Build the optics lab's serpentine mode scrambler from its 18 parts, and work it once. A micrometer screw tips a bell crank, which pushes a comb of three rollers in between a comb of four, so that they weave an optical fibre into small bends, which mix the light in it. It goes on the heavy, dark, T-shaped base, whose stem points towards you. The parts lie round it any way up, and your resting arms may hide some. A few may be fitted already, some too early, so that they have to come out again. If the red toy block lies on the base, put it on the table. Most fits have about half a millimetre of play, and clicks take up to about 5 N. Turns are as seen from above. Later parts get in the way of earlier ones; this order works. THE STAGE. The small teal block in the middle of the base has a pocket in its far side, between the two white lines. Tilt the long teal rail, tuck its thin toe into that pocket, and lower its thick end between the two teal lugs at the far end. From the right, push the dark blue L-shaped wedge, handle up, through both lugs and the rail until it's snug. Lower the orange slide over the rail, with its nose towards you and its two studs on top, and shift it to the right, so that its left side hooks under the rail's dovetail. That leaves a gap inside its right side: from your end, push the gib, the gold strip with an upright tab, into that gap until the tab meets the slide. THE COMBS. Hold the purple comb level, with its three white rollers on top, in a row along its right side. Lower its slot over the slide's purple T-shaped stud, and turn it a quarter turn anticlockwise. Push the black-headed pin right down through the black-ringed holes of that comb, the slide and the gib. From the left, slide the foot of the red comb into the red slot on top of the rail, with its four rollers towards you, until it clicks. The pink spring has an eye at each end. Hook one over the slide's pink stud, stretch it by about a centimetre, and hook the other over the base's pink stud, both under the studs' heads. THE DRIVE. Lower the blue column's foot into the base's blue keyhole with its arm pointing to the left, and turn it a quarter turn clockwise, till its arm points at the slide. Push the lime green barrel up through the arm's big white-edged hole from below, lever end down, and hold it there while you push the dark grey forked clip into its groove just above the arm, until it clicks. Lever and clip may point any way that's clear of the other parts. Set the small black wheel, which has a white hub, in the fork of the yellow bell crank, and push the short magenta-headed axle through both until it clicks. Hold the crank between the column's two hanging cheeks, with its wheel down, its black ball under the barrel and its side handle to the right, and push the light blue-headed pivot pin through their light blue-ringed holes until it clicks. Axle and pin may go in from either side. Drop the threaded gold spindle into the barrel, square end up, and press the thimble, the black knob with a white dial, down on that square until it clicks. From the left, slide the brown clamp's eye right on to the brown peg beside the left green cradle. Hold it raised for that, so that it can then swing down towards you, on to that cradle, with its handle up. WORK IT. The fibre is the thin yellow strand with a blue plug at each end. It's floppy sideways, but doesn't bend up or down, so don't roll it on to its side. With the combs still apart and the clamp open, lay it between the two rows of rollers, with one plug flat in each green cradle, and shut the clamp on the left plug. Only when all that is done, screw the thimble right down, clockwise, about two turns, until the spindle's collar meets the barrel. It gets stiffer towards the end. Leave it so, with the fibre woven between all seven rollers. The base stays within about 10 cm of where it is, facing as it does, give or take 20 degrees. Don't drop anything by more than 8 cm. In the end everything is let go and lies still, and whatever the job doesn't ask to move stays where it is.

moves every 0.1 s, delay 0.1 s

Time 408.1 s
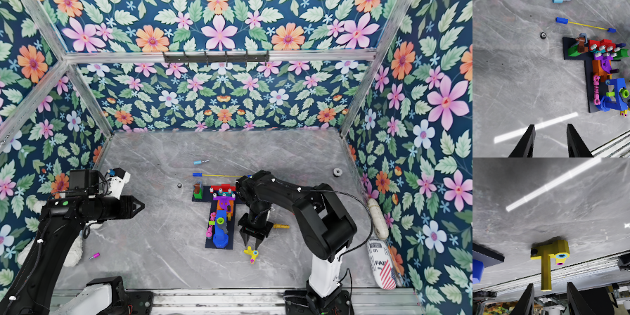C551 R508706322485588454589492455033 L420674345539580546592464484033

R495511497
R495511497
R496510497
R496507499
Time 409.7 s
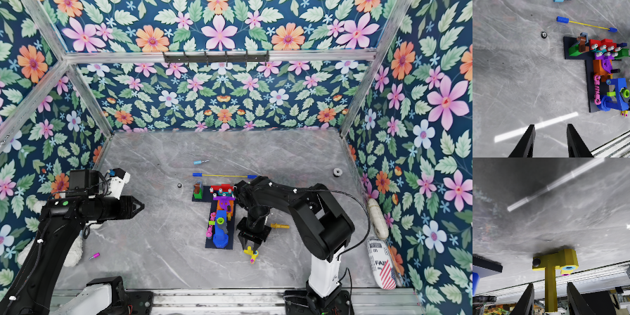C551 R507710321484588455589493455033 L419675345539580545592464485033

R500500500500500500473
R500500500500500500487
hold
hold
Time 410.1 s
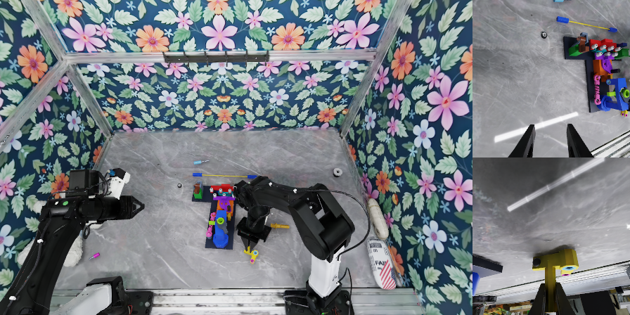C551 R507710320484588455589493455010 L419675345539580545592464485033

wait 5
R502490501 L504507511505502502506
R503479502 L509515523510505504506
R512474508500506500491 L511522534515506505500
R520470515502511502491 L511521543520506506500
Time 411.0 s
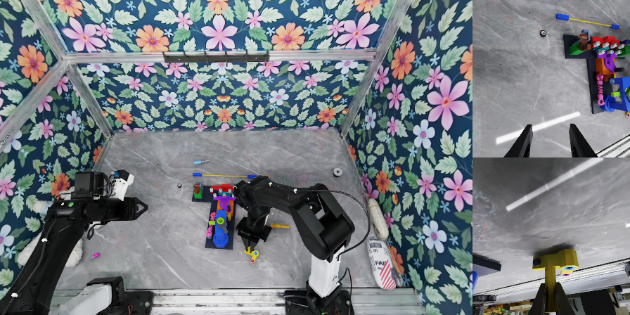C551 R507708320484587454589492455010 L422681347539580545592466480038

R525471518503514502491 L508515546523504506500
R528473519503515503491 L508511550525504506500
R528477517502515502491 L508509552526504506500
R528480516502515502491 L508509551526505505500
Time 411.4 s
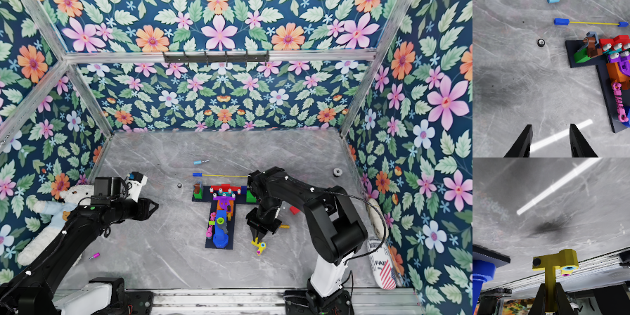C551 R515702327475588459579494440010 L426691356538575553592474471038

R528481516502515503491 L509510550527505506500
R528481516503514503491 L510509551528506506500
R527482515503514503491 L511507550529506506500
R526483514503513503491 L510504548528506506500
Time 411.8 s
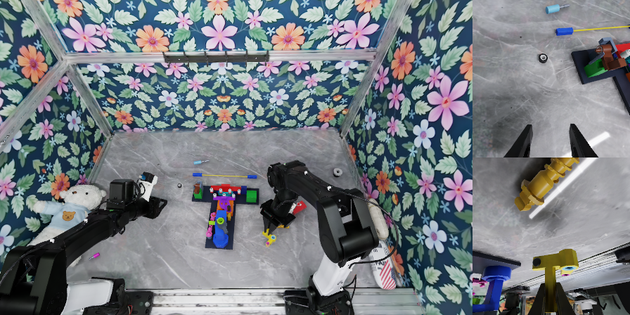C551 R525699333468588465567495426010 L429703366538569561591482463038

R522483513503511503491 L509500545528506505500
R519484512504509503491 L508495541526505505500
R515484511504507503491 L507493535524504504500
R510485509505505503491 L506489528520503503500
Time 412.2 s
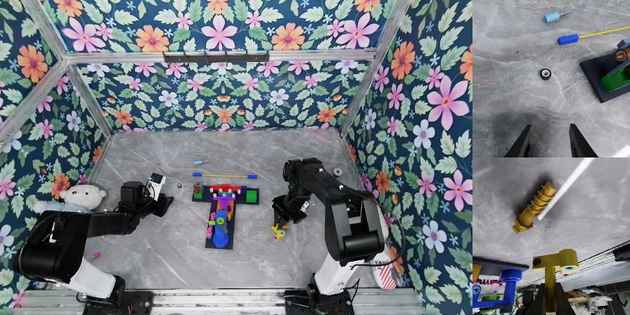C551 R532698337463587469557495418010 L431710374539561569590492457038

R508485509505504503491 L505488524517503502500
R507486508505503503491 L505489522514502502500
R507487508505503502491 L505492519511502502500
R506487507505502502491 L505493518509502502500
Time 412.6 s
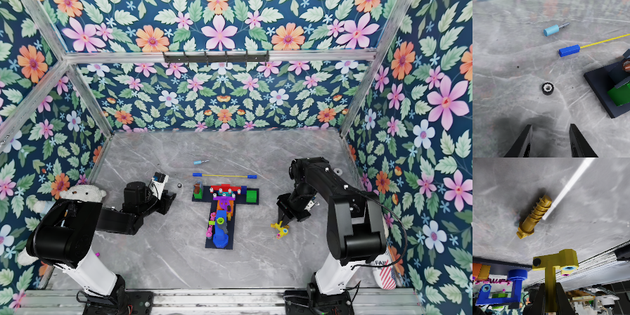C551 R534698338460587471553496415010 L433711378540556573589496455038

R506487507504502502491 L505491519509501502500
R506487508505502502491 L505490520510501501500
R507487508504503502491 L505492520509501501500
R505488506504502502490 L503492517508501501500
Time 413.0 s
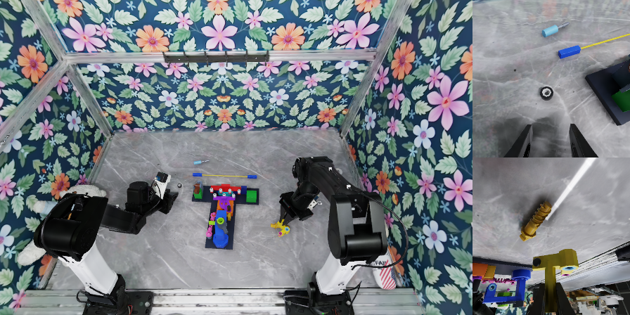C551 R536697340459587473550497414011 L434712380540555574589498454038

R503489504504501502490 L502489515508501501500
R501489503504500501490 L502487513508501501500
R501489503504499501490 L502488512507501501500
R501489503504499501490 L502489511507501501500
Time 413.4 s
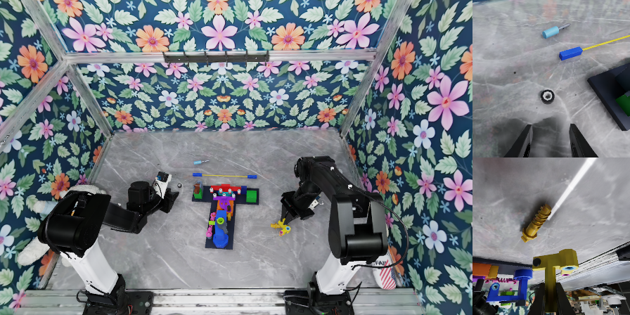C551 R537697340459587474549497413011 L434713381540554574589498454038

R501489503504499501490 L502489511507501501500
R501490503504500501490 L502491509506501501500
R501493502 L501494506504500501500
R501497501 L500497503
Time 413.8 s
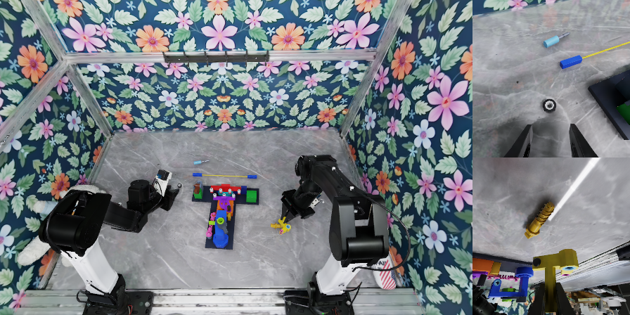C551 R537694341458588477549500413011 L435710384540550577588501453038

hold
hold
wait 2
L502506506499502499500
L503509512499504499500
